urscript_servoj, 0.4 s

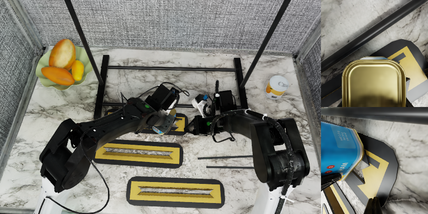R joints 9 114 60 -14 -43 8, 369 -131 15, 15 71 -69, 23 -70 -67, 0. L joints -42 127 95 -31 -3 -6, 397 -42 38, 38 -26 -89, -58 -82 -1, 54. Camera -42 -30 893, 50 0 -87, 1 -100 0
servoj([0.1633, 1.9877, 1.0493, -0.2507, -0.7566, 0.1430]) # right
rq_move(255) # right
servoj([-0.7308, 2.2133, 1.6544, -0.5429, -0.0542, -0.1122]) # left
rq_move(107) # left

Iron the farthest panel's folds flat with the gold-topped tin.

servoj([0.1720, 2.0323, 1.0443, -0.2843, -0.6889, 0.1463]) # right
servoj([-0.7884, 2.3260, 1.7561, -0.6399, -0.0691, -0.1845]) # left
rq_move(137) # left
